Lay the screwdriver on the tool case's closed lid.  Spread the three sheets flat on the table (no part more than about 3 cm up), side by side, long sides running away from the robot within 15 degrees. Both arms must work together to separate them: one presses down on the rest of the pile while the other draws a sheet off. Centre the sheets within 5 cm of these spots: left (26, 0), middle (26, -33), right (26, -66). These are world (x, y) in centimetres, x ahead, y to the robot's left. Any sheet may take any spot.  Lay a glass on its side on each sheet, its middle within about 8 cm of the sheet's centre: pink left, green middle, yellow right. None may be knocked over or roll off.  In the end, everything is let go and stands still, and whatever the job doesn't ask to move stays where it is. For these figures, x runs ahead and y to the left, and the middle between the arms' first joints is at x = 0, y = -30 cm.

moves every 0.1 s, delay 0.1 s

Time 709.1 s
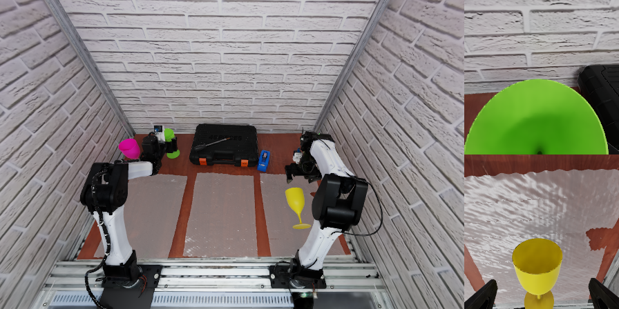C550 R581672352503600494600497498094 L419669421505526596600500495079

L500507499497500500490
L500507498498500500490
L500507498498500500490
L500507498
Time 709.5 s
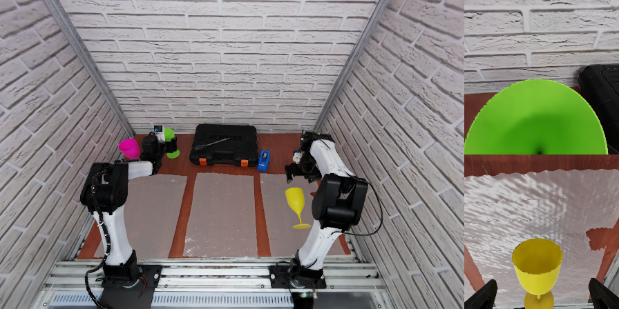C550 R581672352503600493600497498094 L419669421505527596600500495079

L500507498
L500507498
L500506498
L500506498
L500506498
L500506498
L500506499
L500506498
L500506499
L500506499
L500505499
L500505499
L500492499501500500490
L500478499504500500490
L500457499508500500490
L501436499512500499490
L509416490511501486490
L517396482511501473490
L528387469507500460490
L537387461504499452490
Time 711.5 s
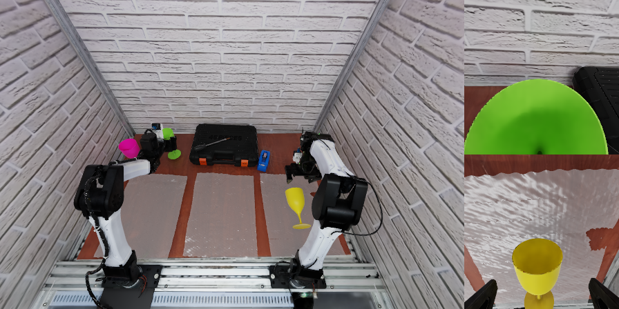C550 R581673352503600493600497498094 L422660416507531595599484498079

L543411453496499451490
L544437450489498453490
L546465447481497457490
L548480445476496459490
